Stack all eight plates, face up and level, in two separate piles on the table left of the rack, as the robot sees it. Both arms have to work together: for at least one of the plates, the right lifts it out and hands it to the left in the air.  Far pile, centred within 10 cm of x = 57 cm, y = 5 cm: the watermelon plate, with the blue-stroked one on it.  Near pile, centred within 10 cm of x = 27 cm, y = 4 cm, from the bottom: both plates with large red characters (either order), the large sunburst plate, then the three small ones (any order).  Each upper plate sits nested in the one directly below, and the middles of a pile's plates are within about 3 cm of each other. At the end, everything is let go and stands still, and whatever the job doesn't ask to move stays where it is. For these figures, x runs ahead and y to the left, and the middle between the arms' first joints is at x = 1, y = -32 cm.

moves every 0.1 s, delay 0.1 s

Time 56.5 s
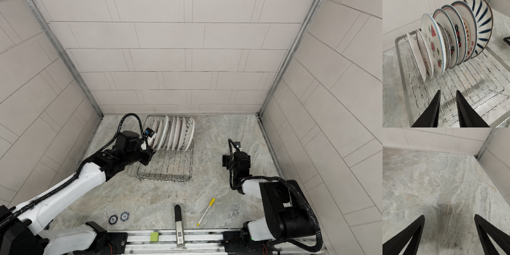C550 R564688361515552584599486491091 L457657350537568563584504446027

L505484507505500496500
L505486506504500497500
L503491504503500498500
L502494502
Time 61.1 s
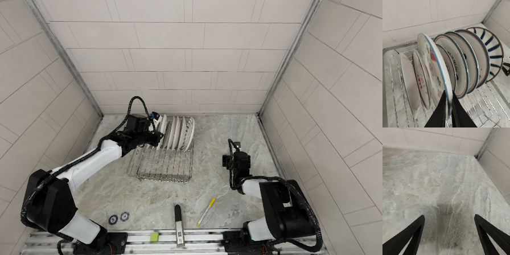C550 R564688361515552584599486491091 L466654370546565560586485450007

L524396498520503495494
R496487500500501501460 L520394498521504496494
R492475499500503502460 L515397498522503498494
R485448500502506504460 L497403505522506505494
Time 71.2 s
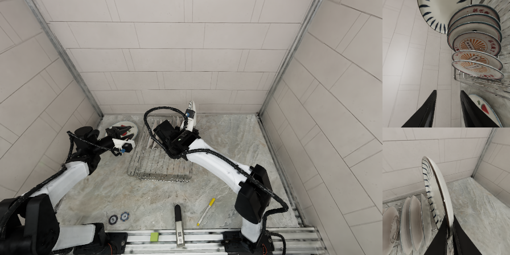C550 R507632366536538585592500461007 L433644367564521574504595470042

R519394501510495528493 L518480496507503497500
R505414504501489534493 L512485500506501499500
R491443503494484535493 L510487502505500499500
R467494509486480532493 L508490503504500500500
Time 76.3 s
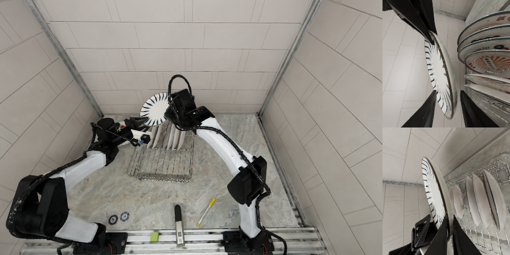C550 R477630380451560563567572484007 L451638378567513573504598479042

R499502501 L500502504
hold
hold
hold
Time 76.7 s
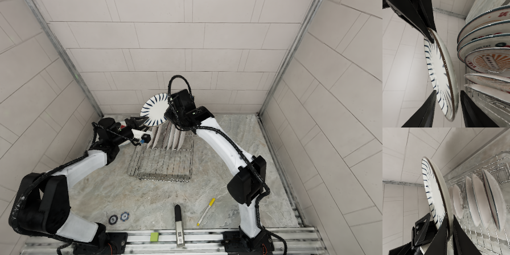C550 R477631380451560563567572484007 L451639379566513574504598479042

hold
hold
hold
L500506499500500500460
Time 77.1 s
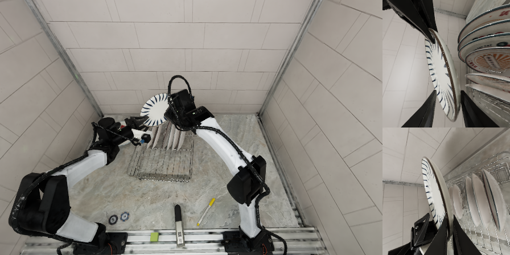C550 R477631380451560563567572484007 L451639379566513574503598480042

L501511499500500500460
L502510499500500500480
R500501498 L501506497501501500492
R500501498 L501506496500500500492
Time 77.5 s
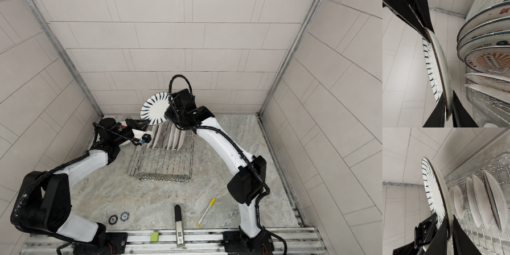C550 R477630381450559564566573483007 L451640380566513574503598480009

R500501498 L501507496500500500492
R500501498500499498527 L501506496
R500502498500499498527 L501507496
R500501498499499498521 L501506496
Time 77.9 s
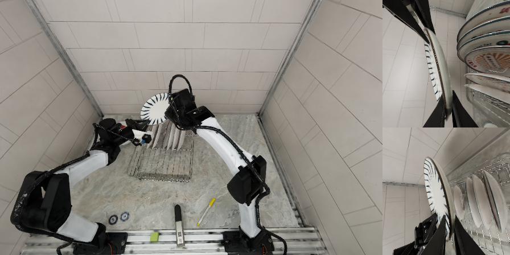C550 R477630381450559564566573484023 L451642379566513574504598479009

R501506497 L501494498503501500492
R500504498 L501491499504501500492
R499505499 L501491499504501500492
R505499491 L501492499504501500492
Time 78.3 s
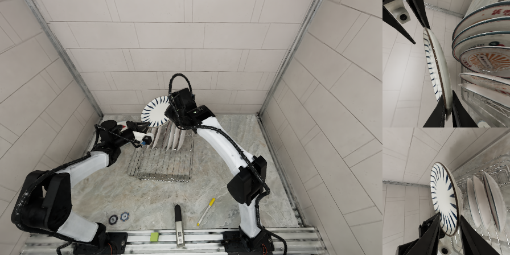C550 R477629381451559564567573485034 L451644379566515574504597477009

R511492484 L501492499503501500492
R518480476499500497506 L501493499503501500492
R524467468499500494506 L501493499
R529480454500499485500 L489496501500497501492
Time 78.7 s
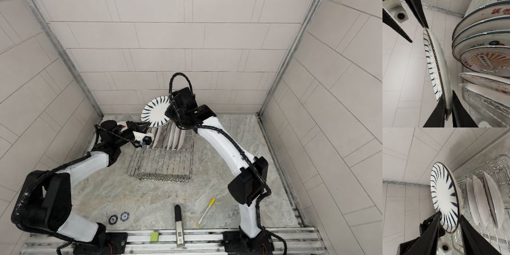C550 R478628380451559564567572485036 L451644379566515574503597478009

R532500445501499476500 L476498503497493503492
R538536434499499467500 L452503506492486507492
R542563432498501462500 L431505508489479511492
R545576435498502459500 L414503511487472514492
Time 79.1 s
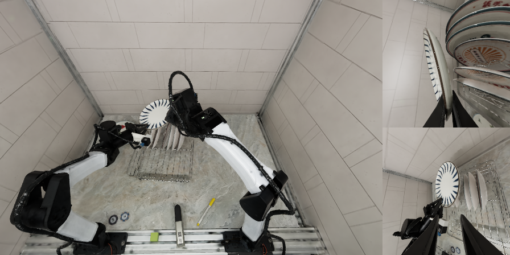C550 R483620361455561565577563494039 L445649379561523575499596471009

R547574438500503459500 L409500512487470516492
R548566440503503461500 L410499512488471516492
R551562440504503461500 L411502510488472517492
R553561447505504462500 L419519509489476515492
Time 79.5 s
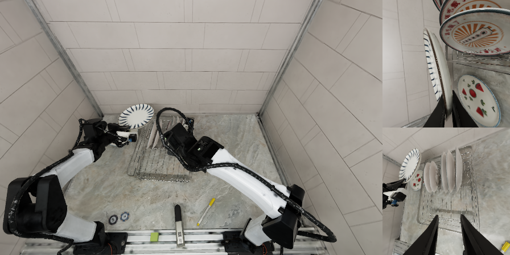C550 R489639339474573564594534499039 L417655382533544584495589455009

R552561455505505463500 L426536510489479513492
R547554480504507471500 L441555510491486509492
R541546501503508479500 L453564509494490506492
R533528510502508486500 L468549508499494503492
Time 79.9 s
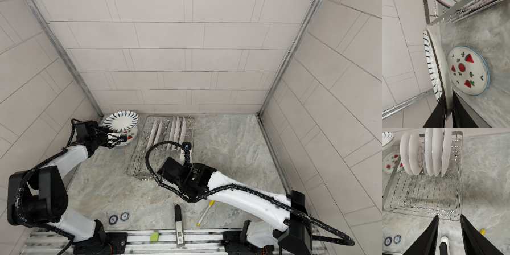C550 R496655325491574566600509504039 L396669384510558581494581442009

R527518509502506489500 L478530509504497502492
R523514503501505490500 L487504512508499502492
R523515500500504489500 L491486514511500502492
R524516499500504488500 L493480513510500502492
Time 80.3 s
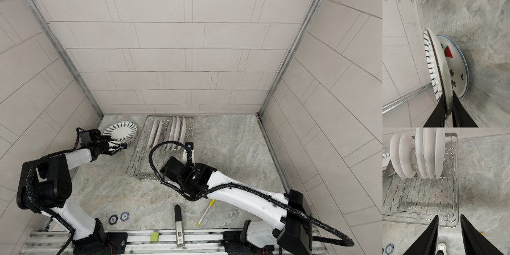C550 R498656328493573568600509500039 L391685382507564577495577437009

R524516499500504488500 L494483510508499501492
R522515498499503489500 L495487507506499500492
R516510498499502492500 L495488507505499499492
R510505498499502495500 L496489506505499499492
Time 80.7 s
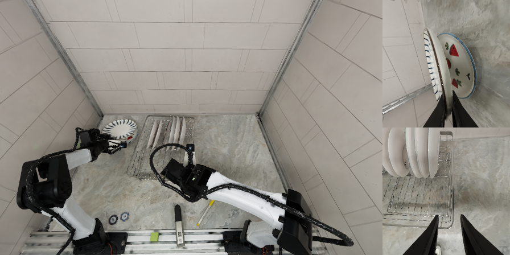C550 R501659328499573569600503499039 L390683384506560579493580440009

R506503499 L497492504503499499492
R503502500 L499493503
L501495502
L501496502
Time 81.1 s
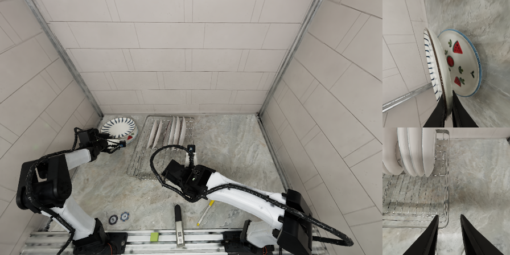C550 R504660327503573568600498498039 L389682385505558581493581442009

L501496502
L501496502
L500496502
L500496502
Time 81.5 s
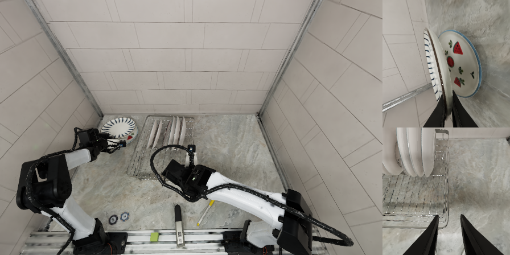C550 R504660328503573568600498498039 L389682385505558581494581442009

L500497502
L500498501
hold
hold
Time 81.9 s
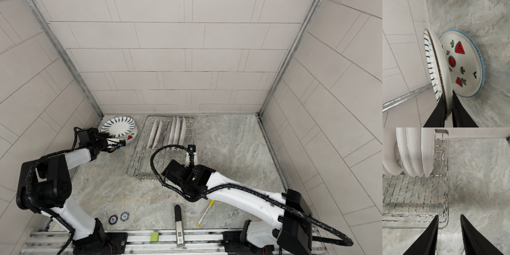C550 R504660328503573568600498497039 L389681386505557582494582443009

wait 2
R499510506 L501510501502500499492
R499520513 L501520503503500499492
R499529521 L501531504505499499492
R495532525 L502543503504499498492
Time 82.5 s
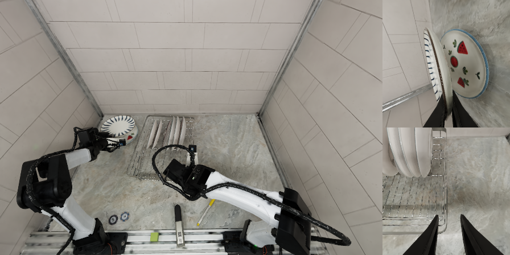C550 R506664330506573568600497495039 L389680387505554584494584446009

R491527525500496503500 L503544498
R488521523501495504500 L503535496
R487510515501495504500 L502518497
R487503508501495504500 L502507499
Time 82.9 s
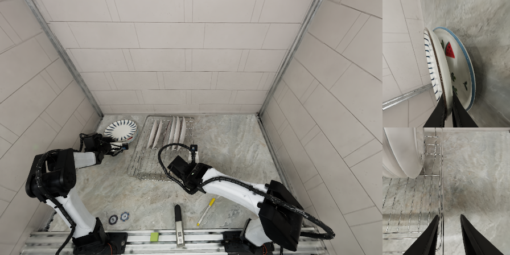C550 R507673336508574567600495493039 L389691387506555584497584445009

R488498503501496504500 L502505498499500501514
R491498501500496503500 L503509496494500501510
R493499500500497502500 L502511494490500501508
R494499500499497502500 L501515491486499501500
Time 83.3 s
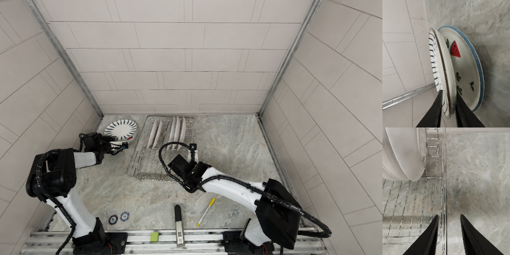C550 R506674339506573568600497495039 L388689389505551586496586449019

R495500499500497502500 L501516485483499501500
R496500499 L501517478481499501500
R498499499 L501516467482499502500
R499497500 L500515458483499502500
